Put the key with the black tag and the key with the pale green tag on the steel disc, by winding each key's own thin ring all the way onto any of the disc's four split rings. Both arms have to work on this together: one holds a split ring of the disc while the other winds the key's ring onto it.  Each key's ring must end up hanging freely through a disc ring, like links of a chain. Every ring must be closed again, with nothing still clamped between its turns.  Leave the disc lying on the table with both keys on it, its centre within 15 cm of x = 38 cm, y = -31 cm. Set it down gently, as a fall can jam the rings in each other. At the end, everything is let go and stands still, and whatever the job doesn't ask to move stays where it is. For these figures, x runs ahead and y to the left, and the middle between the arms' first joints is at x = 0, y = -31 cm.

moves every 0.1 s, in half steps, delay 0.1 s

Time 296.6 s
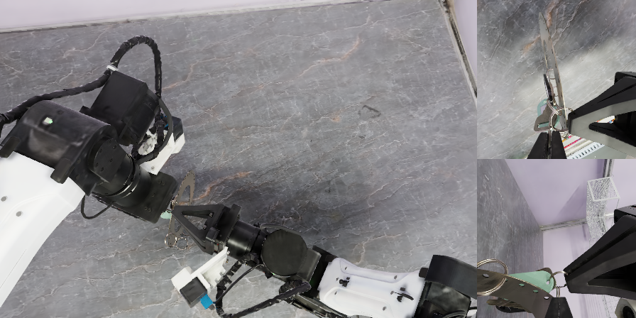C570 R479642282409504542506403522002 L473639284521598494589478460002

R503468508503500506499 L494498503
R505468507503500506499 L496500504
R505472507503500506499 L495500506
R504478504503500506499 L496500504
R502482502503500506499 L494500503
R502486502503500506499 L496500504
R504488504503500506499 L496500504
R504488504503500506499 L496500504
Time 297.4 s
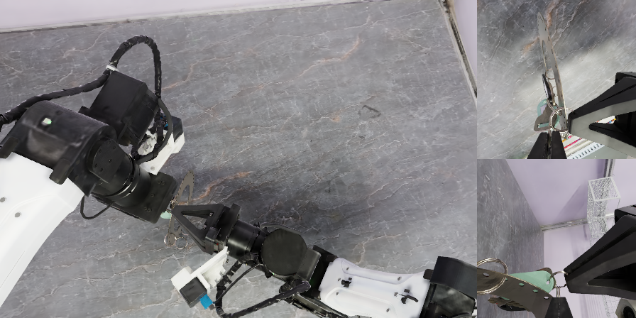C570 R479642282409504542505403522002 L473639284521598494589478460002

R504488504504500504499 L496500504
R504488504 L496500504
R502488504 L498500504
R499488506
R499488506
R500488504
R500488502
R500488502
R498488502
R498490502
R498490500
R498492500
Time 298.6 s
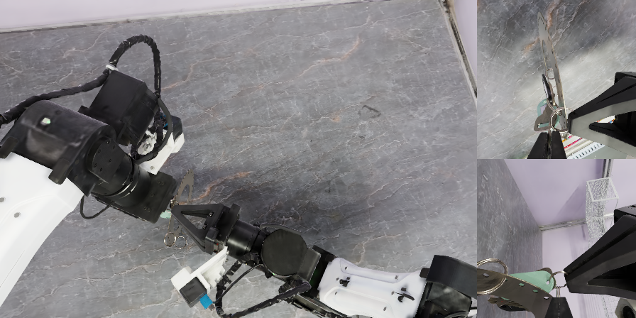C570 R478642282409503542506402521002 L473639284521598495589479460002

R498492500
R498492500
R498492500
R498492500
R498492500
R498494500
R498494500
R500494502
R500494502
R500494500
R500494500
R500494500
R500494502
R500494500
R500494500
R500494500
R500494500
R502486502
R504480502
R504476502
R502476502
R502476502
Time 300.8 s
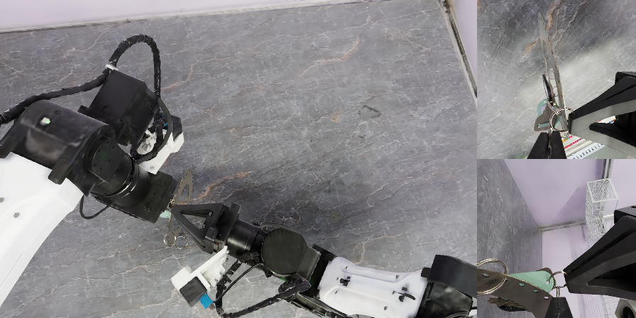C570 R478642282409504541506402521002 L473639284521598495589479460002

R502482500
R502486500
R502490498
R502494498
R502494498
R502494500
R502494502
R502494502
